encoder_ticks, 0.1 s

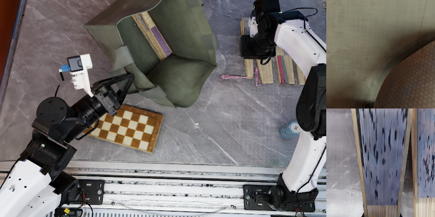R joints 9 123 94 -50 0 7, 451 -242 37, 22 2 -98, 2 -100 -2, 24. L joints -26 44 23 19 19 -50, 256 118 251, 71 -71 -3, -43 -47 77, 18. Camera -2 22 817, 31 2 -95, 3 -100 -1
2147,3442,3121,1482,2048,2124,24,1757,2546,2305,2264,2266,1480,18

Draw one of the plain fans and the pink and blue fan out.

2146,3455,3114,1471,2052,2127,0,1757,2546,2305,2264,2266,1480,0
